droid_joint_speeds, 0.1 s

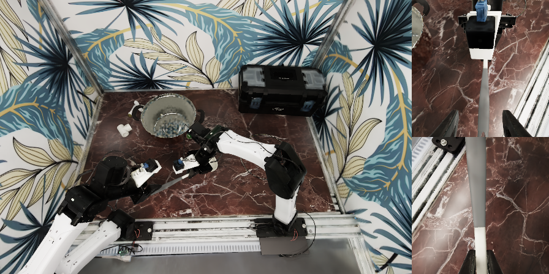R joints 48 108 83 -53 -33 -68, 193 53 113, -31 51 -80, 86 50 -2, 11. L joints -33 32 49 -63 16 19, 128 167 220, 41 -59 -70, -84 -54 -3, 48. Camera -125 -4 930, 51 -1 -86, -2 -100 0

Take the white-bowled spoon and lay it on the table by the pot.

[0.12, 0.31, -0.11, 0.30, 0.44, 0.09, 1.00, -0.02, -0.01, 0.00, -0.01, -0.02, 0.01, 0.48]
